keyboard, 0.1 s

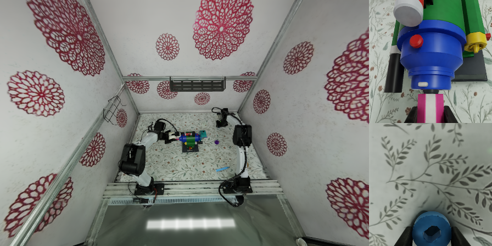R 352 861 691, -5 94 34, 99 0 16, 39. L -74 767 482, 69 68 27, 7 31 -95, 26. Camera 878, 0 76 65, 100 0 0

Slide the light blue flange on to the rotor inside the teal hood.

R> a1 r10 s2 q2 x39 L> x26
